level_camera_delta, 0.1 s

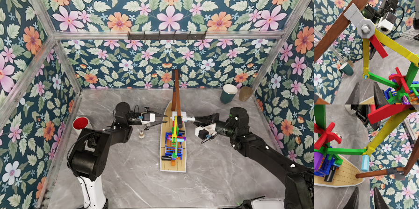R 180 691 462, -81 30 51, 0 -86 51, 23. L 32 673 460, 100 -2 -3, -2 52 -85, 22. Camera 900, 0 78 63, 100 0 0

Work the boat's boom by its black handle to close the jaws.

R514454469504491507501 L500500500500500500501
